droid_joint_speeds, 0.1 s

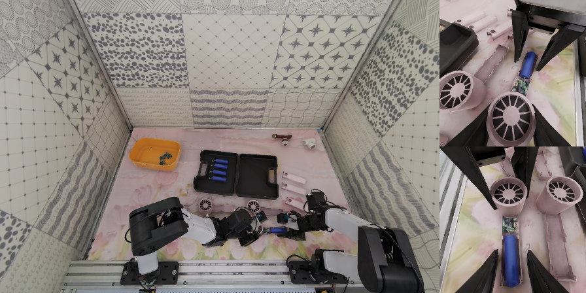R joints -2 72 20 -36 -44 -89, 149 -196 24, 6 69 -72, 100 -6 2, 43. L joints -69 103 40 22 0 2, 149 -92 33, 25 -71 -65, -94 -33 0, 58. Camera -120 62 886, 64 -1 -77, -1 -100 1

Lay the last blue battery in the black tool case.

[-0.01, 0.00, 0.00, -0.01, -0.01, -0.02, 0.51, 0.00, 0.00, 0.00, 0.00, 0.00, 0.00, 0.55]
